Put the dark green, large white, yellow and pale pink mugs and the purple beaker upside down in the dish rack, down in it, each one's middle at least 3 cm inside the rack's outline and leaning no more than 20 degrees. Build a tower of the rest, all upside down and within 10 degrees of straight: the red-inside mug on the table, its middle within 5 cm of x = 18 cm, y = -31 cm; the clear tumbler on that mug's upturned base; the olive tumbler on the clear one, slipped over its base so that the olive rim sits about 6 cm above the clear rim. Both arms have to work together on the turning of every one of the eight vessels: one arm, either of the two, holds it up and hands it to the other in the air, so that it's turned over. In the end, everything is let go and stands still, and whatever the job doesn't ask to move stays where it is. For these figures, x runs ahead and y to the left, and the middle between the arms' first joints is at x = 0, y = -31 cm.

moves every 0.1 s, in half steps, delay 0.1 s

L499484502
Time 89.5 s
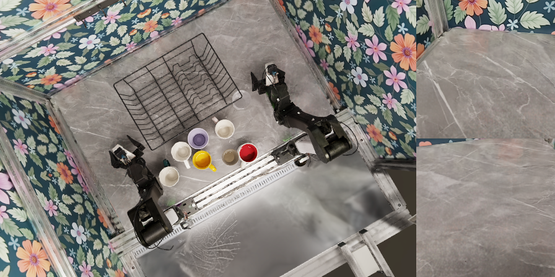C587 R557784341471539588595502530096 L404780259433523571573504568096

L499466502
L502440507500502497500
L507416513501504496500
L525420517497508485500
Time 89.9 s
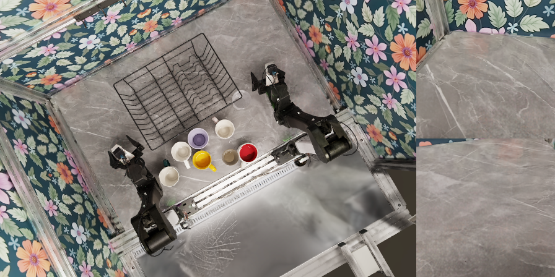C587 R557784341471539588595502530096 L404774259433522571573504568096

L546442516490514471500
L569472509481518459500
L583492502476520450500
L568514495477516458500
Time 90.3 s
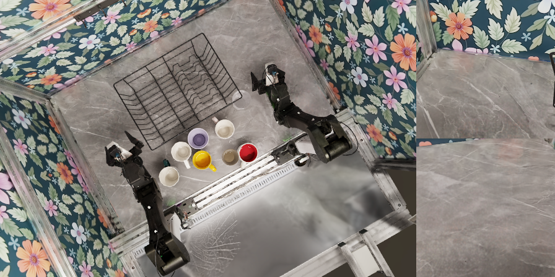C587 R557784341471539588595502530096 L409758263439526575577497563096

L571516482477514458460
L575512473475512457460
L574496475482512462465
L579480478484512462485
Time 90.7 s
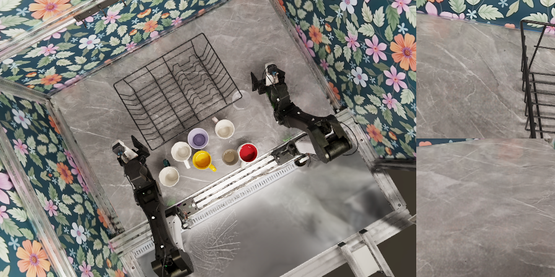C587 R557784341471539588595502530096 L420758261452543576581489558054

L585486480480512458492
L571496485480510464500
L572496496479508463500
L576502507476506460500
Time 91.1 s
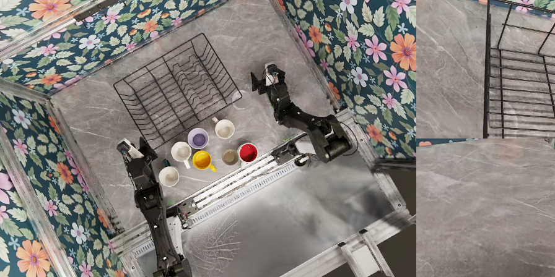C587 R557784341471539588595502530096 L431753260465555575582479554043

L567502512479506465500
L569502516476504466500
L572506516471500466500
L570500518472502470500
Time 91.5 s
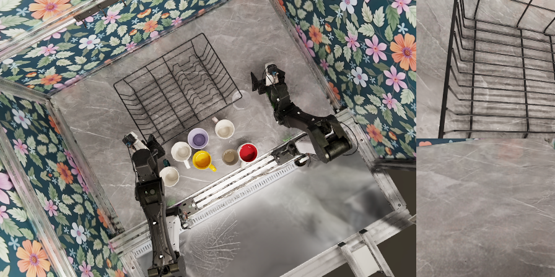C587 R557784341471539588595502530096 L442753264479568570580472552043

L573500515471500472500
L575504506468496472500
L577504505470496473500
L581506501466496475500
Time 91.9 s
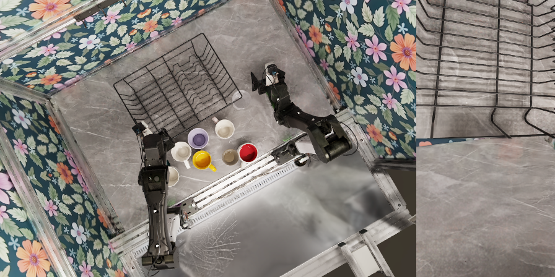C587 R557784341471539588595502530096 L454752270490579561578468554043

L580508492463494479500
L582508491462494480500
L585510483460494483500
L584512475457492486500
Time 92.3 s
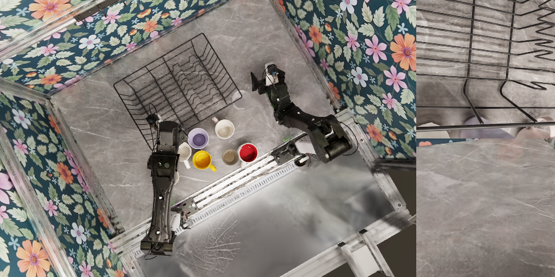C587 R557784341471539588595502530096 L468752273499587549576468557043

L586512472458492489500
L580514464458490492500
L565514460460490496500
L551512459464488500500
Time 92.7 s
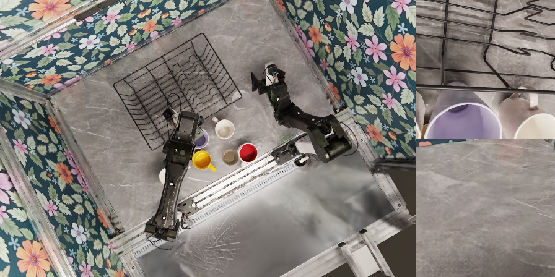C587 R557784341471539588595502530096 L483753273504594534574474562043

L538510462469490501500
L526508464473492502500
L519508467478492503500
L517506470480494502500
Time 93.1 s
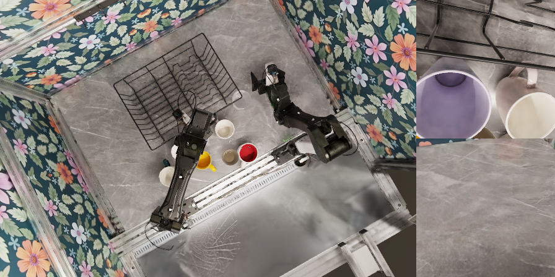C587 R557784341471539588595502530096 L490754271505597523572481566043

L515506471482494503500
L516504474483496505500
L514506476483496505500
L512506476483496505500
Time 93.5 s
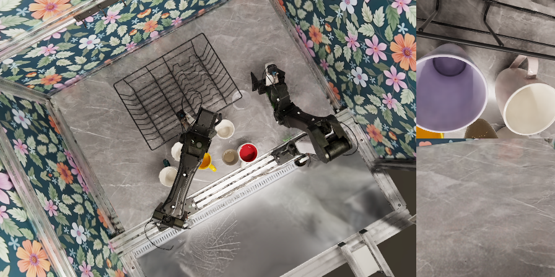C587 R557784341471539587595502530096 L494754269504598519571484568043

L509506476485496503500
L502504478488496503500
L501502480489496504500
L498502483490498503500
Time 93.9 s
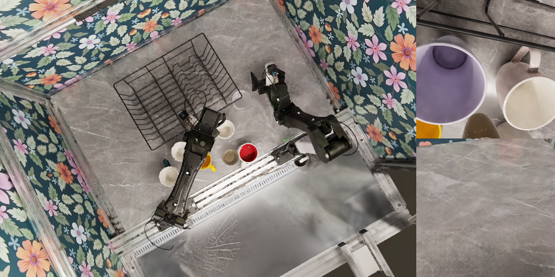C587 R557784341471539587595502530096 L496754268504599516571486569043

L498502483492498504500
L497504485492498504500
L497504485492498504500
L497504488492500504500
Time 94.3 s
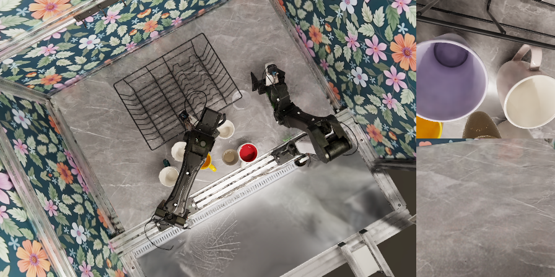C587 R557784341471539587595502530096 L496754268504599515571487570043

L497502490495500503500
L497500495
hold
hold
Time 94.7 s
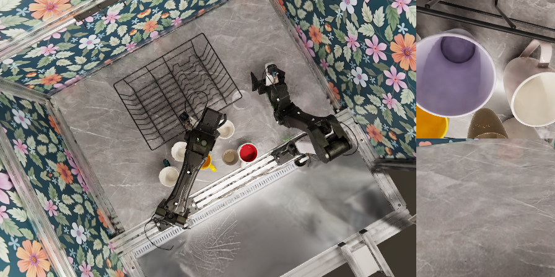C587 R557784341471539587595502530096 L496755266502599512571490570043

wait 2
L499502507
L499506514
L500514523
L501524531
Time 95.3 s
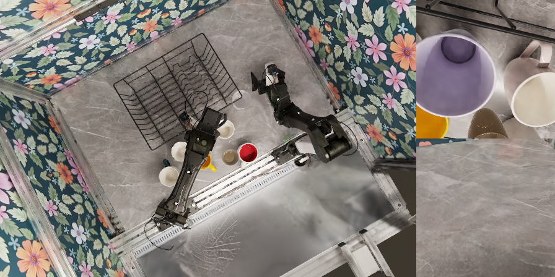C587 R557784341471539587595502530096 L496755267502599512571490570043

L499538533496500502500
L499548533493500502500
L497560526490500503500
L495568519488500503500
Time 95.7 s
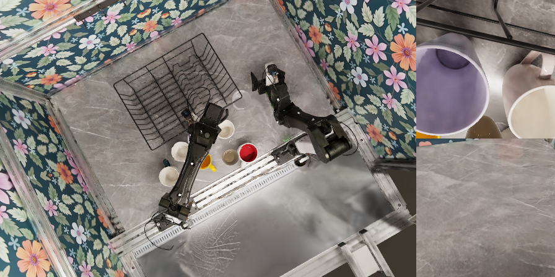C587 R557784341471539587595502530096 L497761270500600508570494571043

L496570512488502503500
L495574503485502503500
L496572502485502503500
L495566503488502503500
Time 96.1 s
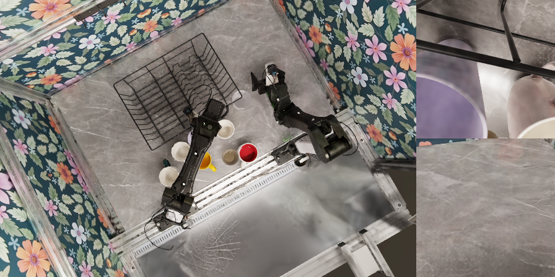C587 R557784341471539587595502530096 L497770271498600501570501571043

L495554503489502501500
L494546501492502501500
R499482502 L494532498493502499500
R498462503 L492522497
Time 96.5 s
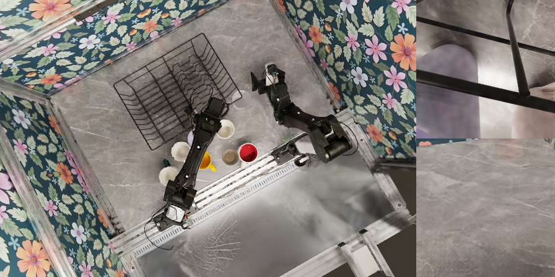C587 R557784341472539587595502530096 L497777272496600497570505571043

R490434503501498506500 L492516497496502499460
R483410505501496511500 L492516497496502499460
R470414499497492520500 L494516495496502499480
R462434490492488527500 L494516495
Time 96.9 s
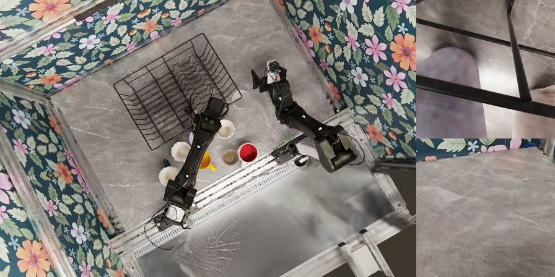C587 R556774341470536588595504531096 L497777272496600497570505571005

R451458481483484535500 L494516495
R439468477480480541500 L495516496
R429464474481476546500 L495498496
R426454474483474550500 L495480496
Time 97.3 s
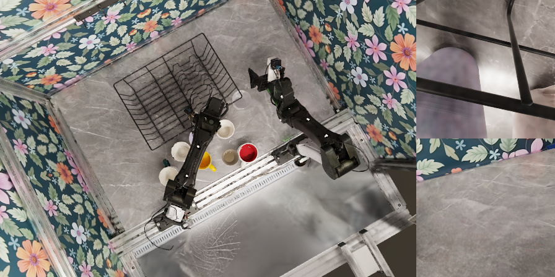C587 R550768339459537583591521536096 L496777272497600496570505571005

R429448474486474550500 L497450498502498497496
R432442474484476549500 L498422496508496493496
R442444477489480540500 L498418493508496493496
R446440478491480537500 L497404485512494489496
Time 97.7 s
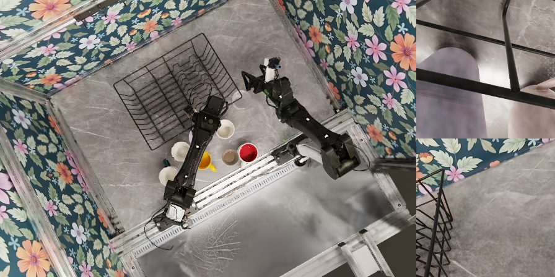C587 R542766335443535574580544541096 L497774273498600497570504571005

R451442479493480535500 L497390478517490485496
R450440476491480537500 L497376475522488482496
R461444482498484529500 L498394480520488485496
R461442482496484527500 L497396478521488483496
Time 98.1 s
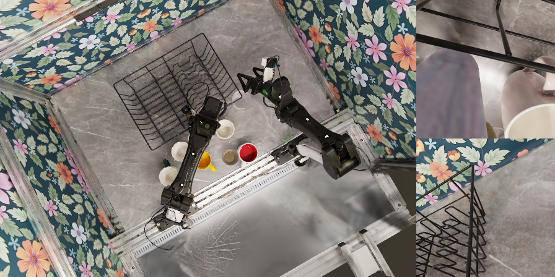C587 R536764332433532567570558542096 L496762272503600504568496573005

R459438480495484529500 L498400473522486482496
R455434477493482531500 L497390469525484479496
R462440480497484526500 L498402473523486480496
R465440477496484527500 L497398472525486479496
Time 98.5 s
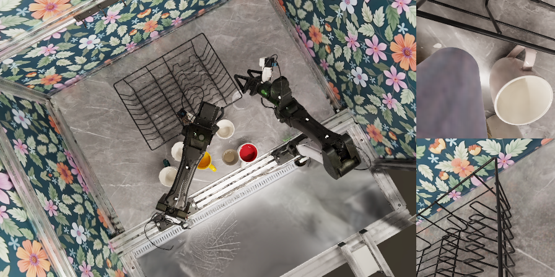C587 R531761329426529560561568541096 L496751270509599513564485575005

R464438474493482528500 L498398470526486477496
R460434470491478531500 L496390466527486476496
R467438477497482526500 L498406473525490479496
R464434469493478528500 L499404479528488474496
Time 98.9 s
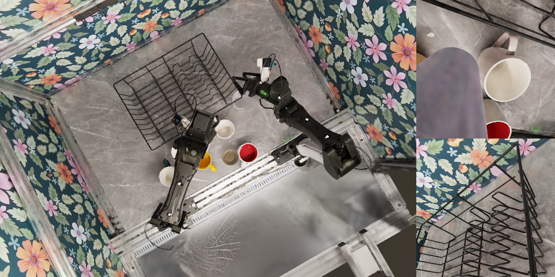C587 R527758326419526553551577539096 L495740266516596522558473577005

R457430458488474531500 L501406486535486469496
R453422447480468535500 L504418514541484464496
R452416441477464538500 L508428535548484459496
R456416437474464536500 L513446564551486459496
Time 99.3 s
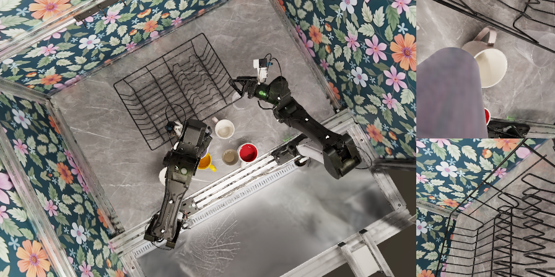C587 R522754321411521541537586535096 L494731264524591535549458576005

R458418434473462534500 L517456585555488457496
R462420429471460530500 L515454591561490456496
R466420430472458529500 L512440591566492456496
R470422425472458526500 L506424582571494456496
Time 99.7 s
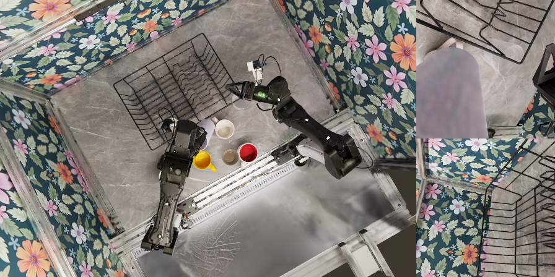C587 R517748312404514523520595523096 L493734272533580549535441573005

R474424423470456525500 L504410575575496457496
R480428423471458520500 L501406560578500460496
R486432430473462517500 L498404547578502463496
R491440447483470515500 L503402535568504470496
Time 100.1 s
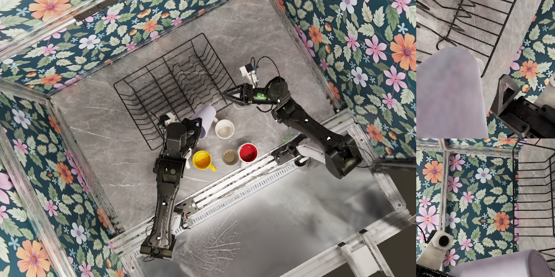C587 R513742302400508503508599506096 L491736280541562567521422560005

R494446457488476511500 L500396523571506472496
R496448461491478511500 L497394513575506473496
R495452468497482510500 L491402498573506476496
R497458478503488510500 L495398493567508480496
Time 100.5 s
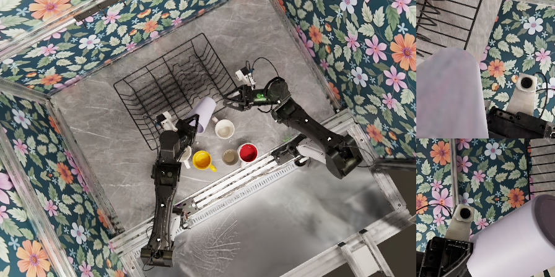C587 R512739297400505492505600496096 L488736283546543578510411543005

R497462485507492508500 L499392492565508483496
R499464489508496509500 L503394490558508488496
R497464490509496507500 L502404484554508490496
R497466490509496507500 L502410481550508491496
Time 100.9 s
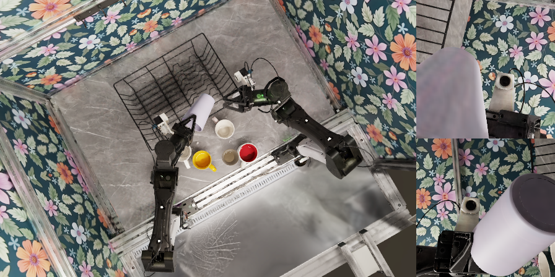C587 R512738296401504489505600494096 L486734283548527583504404529005

R499470492509496507500 L500416477547508492496
R499482494506498505500 L503418480541508494496
R500494497 L505416484537508496496
L508418486534506496496
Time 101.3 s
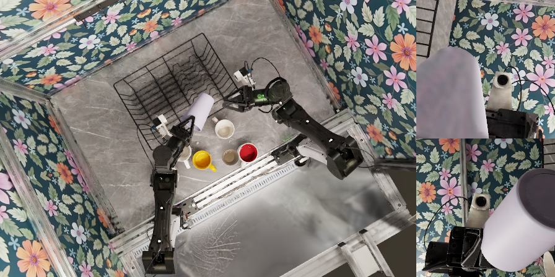C587 R512734295401501487502600498096 L485733281549519585502402521005

L508424486531506497496
L507430485528504497496
L507432485527504498496
L506440487524504499496
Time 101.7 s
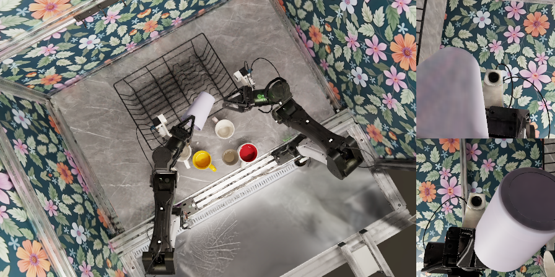C587 R512734294401501487502600498096 L485729281550514585501401516005

L505456494518504499496
L503476500511502499496
L500490503
hold
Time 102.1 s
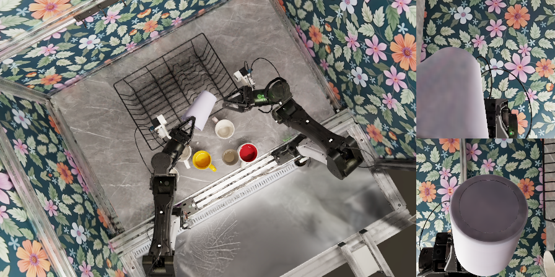C587 R512734294401501487502600498096 L486723280552506585501400507005

hold
L499506502
L499506502
L499506502
L499506502
L499506502
L499506502
L499506502
L499506502
R489498501 L499506502
R479496501 L499506502
R462496503499500502500 L499506502
